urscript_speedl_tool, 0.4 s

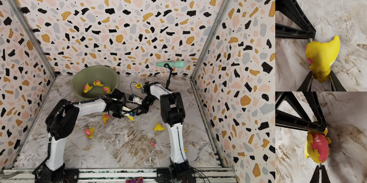R 27 845 526, -52 81 -28, 16 41 90, 4. L -54 842 527, 45 86 25, -30 41 -86, 29. Camera 876, 2 76 65, 100 -3 0

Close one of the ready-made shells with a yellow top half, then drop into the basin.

speedl(in_tool([-0.001, 0.003, 0.000, -0.01, 0.01, 0.01]), a=5) # right
rq_move(209) # right
speedl(in_tool([0.001, 0.001, -0.001, 0.00, -0.01, 0.00]), a=5) # left
rq_move(255) # left
